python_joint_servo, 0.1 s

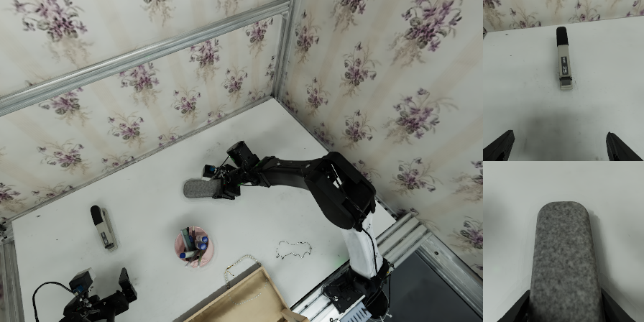R joints 14 127 78 -5 -33 -35, 482 -101 20, 37 64 -67, 86 -51 -1, 65. L joints 0 85 25 29 4 7, 378 290 78, 86 -8 -51, -13 -99 -7, 96. Camera 151 1 757, 44 -28 -86, -54 -84 0
right.servo_j([0.250, 2.224, 1.369, -0.085, -0.576, -0.612])
right.gripper.move(0.065)
left.servo_j([-0.002, 1.488, 0.439, 0.499, 0.073, 0.120])
left.gripper.move(0.096)

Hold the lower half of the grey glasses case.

right.servo_j([0.247, 2.105, 1.354, -0.149, -0.568, -0.668])
right.gripper.move(0.054)
left.servo_j([0.001, 1.394, 0.455, 0.477, 0.190, 0.278])
